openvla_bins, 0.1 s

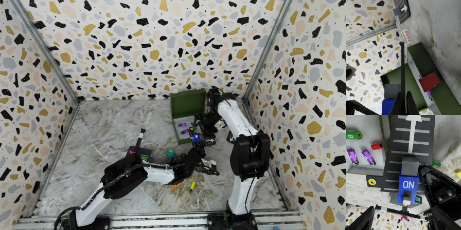R 126 86 855, -37 60 71, 27 80 -54, 82. L 146 156 893, 50 -48 72, -39 62 69, 5. Camera 884, 0 -64 -77

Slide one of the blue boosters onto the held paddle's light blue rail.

128 127 125 135 120 117 232 128 128 128 128 128 128 0
